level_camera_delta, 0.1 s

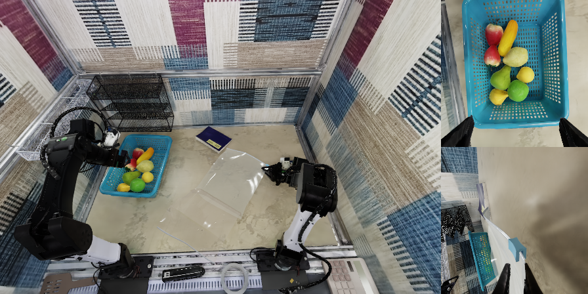R 208 847 515, -67 46 59, 32 89 -33, 13. L -431 632 436, 6 91 41, 99 0 -14, 92. Camera 883, -2 79 62, 100 2 0

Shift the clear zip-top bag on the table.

R501500501500500500487 L500500500
